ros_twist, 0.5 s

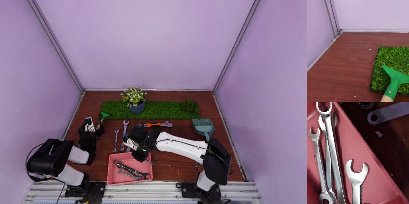R 140 27 121, 0 35 -94, 86 -48 -18, 10. L 344 335 115, 95 28 -14, 27 -96 -12, 93. Camera -132 -65 886, 65 1 -76, 1 -100 -1

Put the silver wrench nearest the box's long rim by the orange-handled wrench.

right_twist: {linear: {x: 0.083, y: -0.087, z: -0.003}, angular: {x: -0.04, y: -0.07, z: -0.25}}
right_gripper: {position: 0.000}
left_twist: {linear: {x: 0.000, y: 0.000, z: 0.000}, angular: {x: 0.00, y: 0.00, z: 0.00}}
left_gripper: {position: 0.093}
